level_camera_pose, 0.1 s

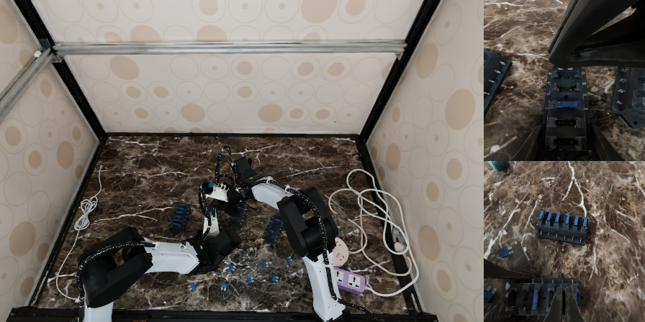R -110 862 475, -78 63 -5, -5 1 100, 4. L -107 907 410, -7 63 77, 100 3 6, 46. Camera 929, -1 79 62, 100 1 0
R472716369422563495495501600004 L473727352493563577600503506046

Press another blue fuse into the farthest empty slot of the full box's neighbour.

R473720368423564493495504600000 L473727352493563577600503506040
